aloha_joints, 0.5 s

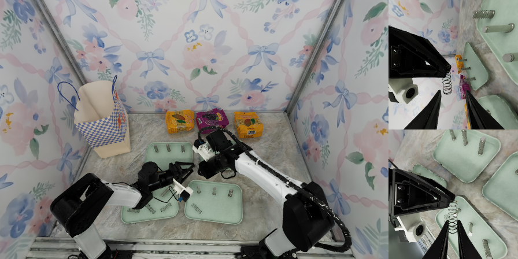R joints 30 88 68 -45 -20 0, 283 -72 152, 17 51 -84, 59 -74 -33, 16. L joints -38 102 35 58 25 98, 308 -28 137, 43 -89 -15, -1 16 -99, 43. Camera -103 -56 878, 64 1 -76, -3 -100 -3
[-0.662, 1.778, 0.606, 1.016, 0.445, 1.716, 0.47, 0.526, 1.529, 1.194, -0.784, -0.353, 0.005, 0.17]

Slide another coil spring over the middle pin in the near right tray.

[-0.687, 1.792, 0.673, 0.993, 0.412, 1.699, 0.48, 0.526, 1.529, 1.201, -0.758, -0.343, 0.005, 0.00]
